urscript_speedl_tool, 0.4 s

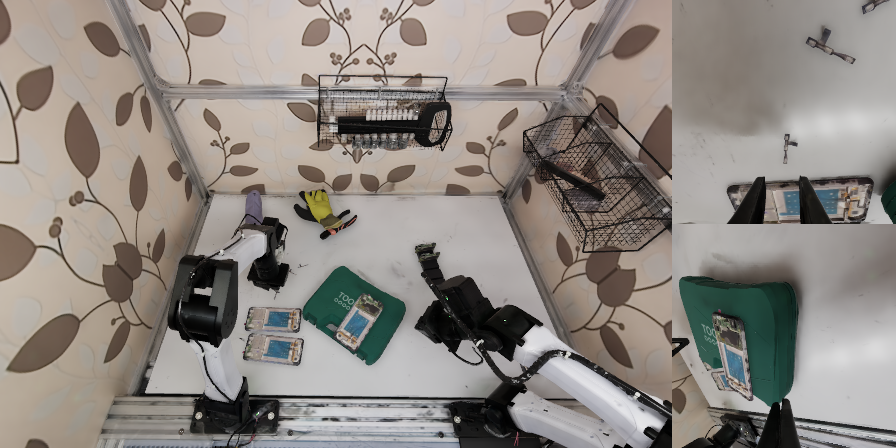R 201 776 312, -45 83 32, 67 56 -49, 0. L -188 851 462, -1 100 0, 99 1 -17, 23. Camera 899, 0 77 63, 100 1 0

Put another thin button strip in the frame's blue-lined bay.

speedl(in_tool([0.000, -0.001, -0.001, 0.00, 0.00, 0.00]), a=5) # right
rq_move(255) # right
speedl(in_tool([-0.001, 0.001, 0.035, 0.00, -0.01, 0.00]), a=5) # left
rq_move(195) # left
